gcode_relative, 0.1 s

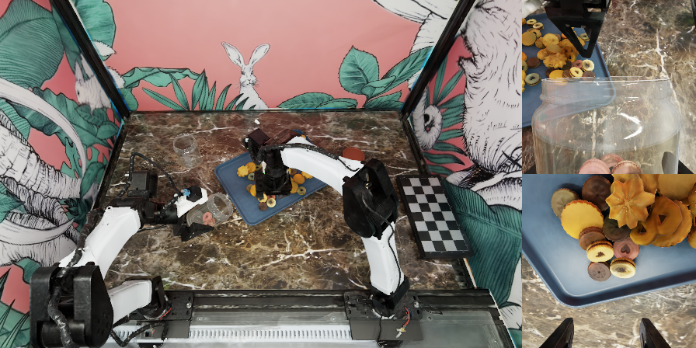R 299 -7 87, -3 12 -99, 13 -99 -12, 53. L 217 171 129, 21 -82 -53, -97 -26 2, 82. Camera -139 8 871, 55 1 -83, 0 -100 -2

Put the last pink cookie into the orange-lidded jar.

T1 G91 G1 X0.2 Y0.2 Z-2.0 A-0.4 B-0.1 C-0.2 S53.0
T2 G91 G1 X0.0 Y0.0 Z0.0 A0.0 B0.0 C0.0 S41.3
